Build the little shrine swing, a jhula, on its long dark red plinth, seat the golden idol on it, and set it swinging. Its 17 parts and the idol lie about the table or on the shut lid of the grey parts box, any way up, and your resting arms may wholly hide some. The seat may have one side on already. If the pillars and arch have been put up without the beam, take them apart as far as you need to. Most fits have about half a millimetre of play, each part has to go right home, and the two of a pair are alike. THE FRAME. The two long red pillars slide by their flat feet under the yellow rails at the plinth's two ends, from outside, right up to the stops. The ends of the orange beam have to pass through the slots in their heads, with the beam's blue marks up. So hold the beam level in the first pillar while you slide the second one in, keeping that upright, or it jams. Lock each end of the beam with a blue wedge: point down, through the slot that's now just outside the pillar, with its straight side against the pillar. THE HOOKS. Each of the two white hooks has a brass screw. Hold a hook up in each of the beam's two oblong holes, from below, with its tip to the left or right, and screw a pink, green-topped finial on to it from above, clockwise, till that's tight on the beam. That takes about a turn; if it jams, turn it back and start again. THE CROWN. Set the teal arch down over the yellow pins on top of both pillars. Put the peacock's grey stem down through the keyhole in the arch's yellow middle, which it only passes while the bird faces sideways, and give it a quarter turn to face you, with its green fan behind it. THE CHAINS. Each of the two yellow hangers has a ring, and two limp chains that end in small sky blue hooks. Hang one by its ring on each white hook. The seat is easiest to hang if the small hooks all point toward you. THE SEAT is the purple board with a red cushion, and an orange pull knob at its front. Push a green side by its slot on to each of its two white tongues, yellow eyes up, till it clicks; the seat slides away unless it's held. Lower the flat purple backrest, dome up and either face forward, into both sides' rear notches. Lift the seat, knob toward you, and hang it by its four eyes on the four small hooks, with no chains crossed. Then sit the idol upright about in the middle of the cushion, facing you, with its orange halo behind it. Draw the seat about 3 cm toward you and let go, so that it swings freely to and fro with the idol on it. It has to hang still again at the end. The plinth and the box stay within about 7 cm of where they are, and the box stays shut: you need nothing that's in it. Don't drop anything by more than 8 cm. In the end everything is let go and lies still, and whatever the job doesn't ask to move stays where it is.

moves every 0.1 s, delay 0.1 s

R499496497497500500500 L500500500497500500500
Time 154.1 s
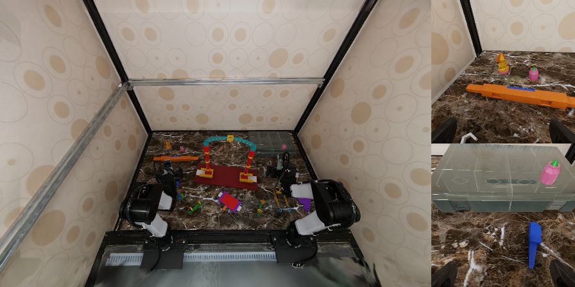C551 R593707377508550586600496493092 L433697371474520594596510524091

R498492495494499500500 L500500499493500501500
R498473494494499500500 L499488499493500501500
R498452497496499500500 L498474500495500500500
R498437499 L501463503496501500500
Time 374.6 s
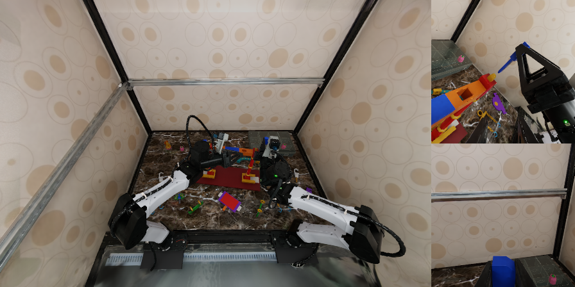C551 R557630364516484597599502484020 L528642352594511531530436430028

R499502501
R499502501
hold
hold
R499502501
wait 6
R499502500499501500490
R498502500499501502490
R496502500
R496501500
R497499499
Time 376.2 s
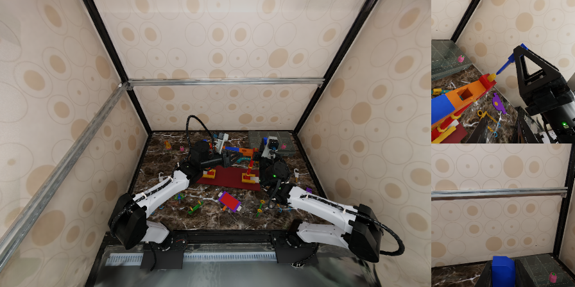C551 R556632364516485598599501484020 L528642352594511531530436430028

R499496499
R501495499501500503490
R501494499501500503490
R501494499501500503490
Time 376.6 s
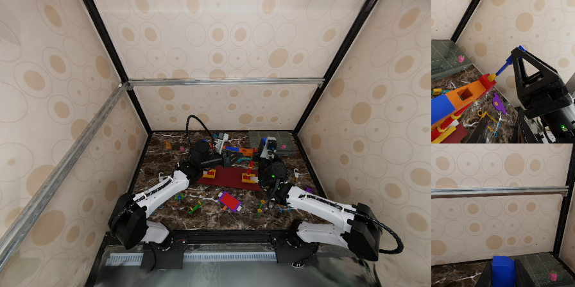C551 R555632364516485598599502484019 L528642352594511531530436430028

R501494499
R501494499
R501494499
R501495499
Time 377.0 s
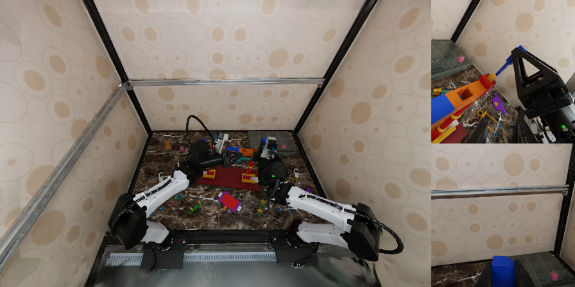C551 R555632364516485598599503484019 L528642352594511531530436430028

R501496499
R501498499
R501498499
R501498499
R501498499
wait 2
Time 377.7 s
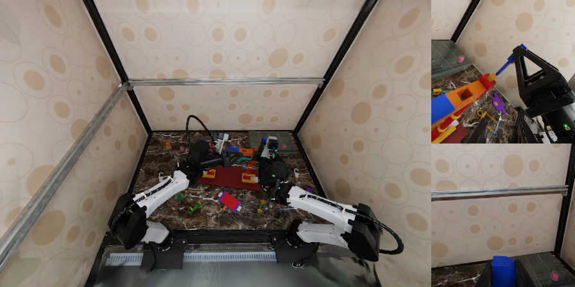C551 R556631364516485598599504484019 L528642352594511531530436430028

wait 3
R500504500
R500507500500501499490
R500510500500501498490
R500513500
R500518500498500496490
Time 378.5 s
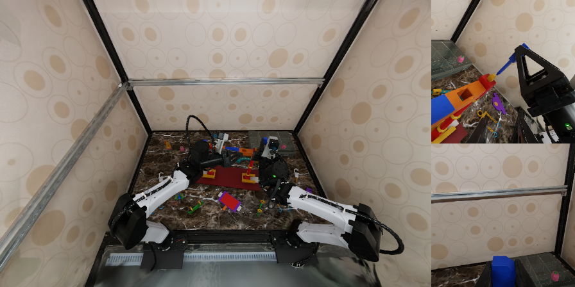C551 R556630363517484597598506484019 L528642352594511531530436430028

R499519501498500496490
R499515501499500497490
R498510501500500499490
R498510502
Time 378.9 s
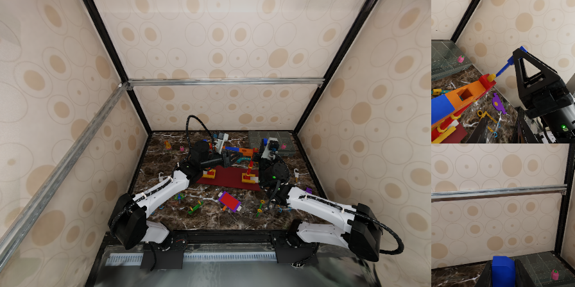C551 R556631363517484597598506484019 L528642352594511531530436430028

R497512502
R497513503499500497490
R497514503499500497490
R497514503498500496490
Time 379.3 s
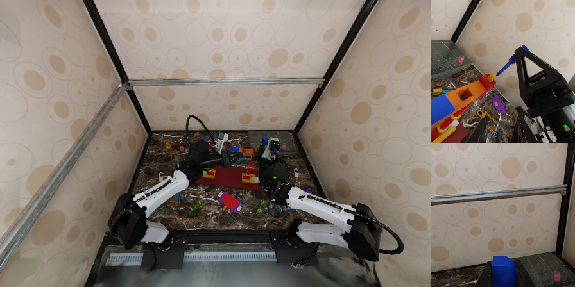C551 R556631363517483597598508484019 L528642352594511531530436430028

R497515502498500496490
R497515502498500496490
R497513502498500496490
R498507502
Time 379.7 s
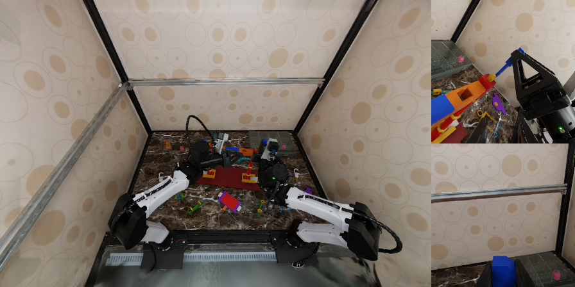C551 R556634364517484597599504483019 L528642352594511531530436430028

hold
hold
hold
hold
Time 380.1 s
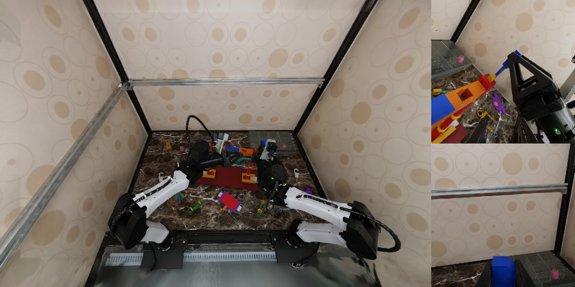C551 R556634364517484597599504483019 L528642352594510531530436430028

hold
R500501500
R500502500500500500490
R499504500
R499505500
R499506500
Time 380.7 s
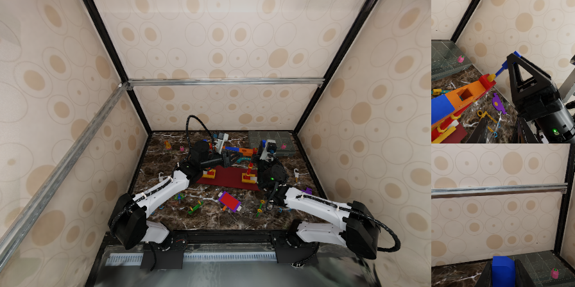C551 R555636364517484597599504483019 L528642352594510531530436430028

R499506499
R499506499
R499506499
R499507499501501501490
